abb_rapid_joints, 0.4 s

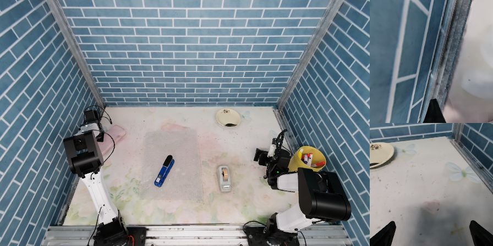R joints -10 89 20 42 2 1, 366 -374 59, 86 -19 -47, -21 -98 0, 93. L joints 22 131 95 -24 -23 18, 472 567 21, 27 53 -80, 24 -84 -48, 0. Camera -131 50 887, 64 0 -77, 0 -100 0
T_ROB_R: MoveAbsJ [-10.2,88.9,19.8,41.5,2.0,1.4], vmax, fine, tool0;
T_ROB_R: g_MoveTo 93.4;
T_ROB_L: MoveAbsJ [22.3,130.6,94.5,-24.4,-23.1,18.5], vmax, fine, tool0;
T_ROB_L: g_MoveTo 0.0;

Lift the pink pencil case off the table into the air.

T_ROB_L: MoveAbsJ [18.1,120.7,80.2,-21.3,-23.9,13.7], vmax, fine, tool0;
